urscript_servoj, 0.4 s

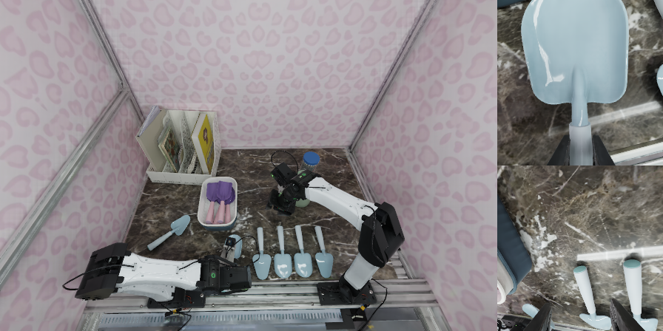R joints 36 98 80 -56 -13 54, 279 -54 127, 6 33 -94, -27 -90 -33, 47. L joints -87 65 32 -47 -26 -70, 83 123 53, 43 -13 -89, -24 -97 3, 20. Camera -119 60 894, 64 -2 -77, -2 -100 1
servoj([0.6238, 1.7190, 1.3913, -0.9824, -0.2245, 0.9480]) # right
rq_move(120) # right
servoj([-1.5204, 1.1375, 0.5631, -0.8171, -0.4505, -1.2276]) # left
rq_move(198) # left

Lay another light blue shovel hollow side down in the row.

servoj([0.5452, 1.8057, 1.5050, -1.0181, -0.4977, 0.9619]) # right
rq_move(119) # right
servoj([-1.4078, 1.1061, 0.4812, -0.3631, -0.5295, -0.7103]) # left
rq_move(255) # left
